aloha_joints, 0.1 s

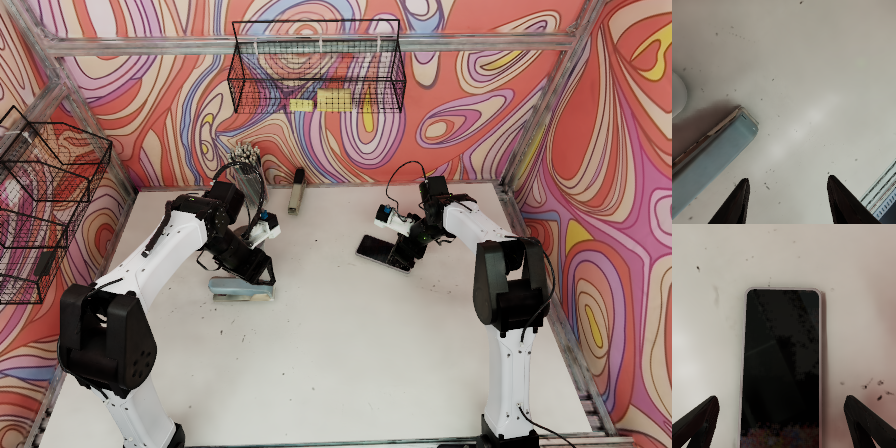R joints 7 128 100 -46 -26 -55, 480 -172 44, 21 46 -86, 91 -42 0, 92. L joints -15 104 90 -68 22 18, 344 152 135, 3 -39 -92, -56 -77 31, 55. Camera -103 -13 864, 63 0 -78, -1 -100 -1
[-0.253, 1.823, 1.579, -1.186, 0.384, 0.319, 0.60, 0.128, 2.228, 1.752, -0.806, -0.447, -0.960, 0.99]

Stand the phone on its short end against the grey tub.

[-0.253, 1.823, 1.579, -1.186, 0.384, 0.319, 0.60, 0.123, 2.226, 1.703, -0.762, -0.445, -0.948, 1.00]
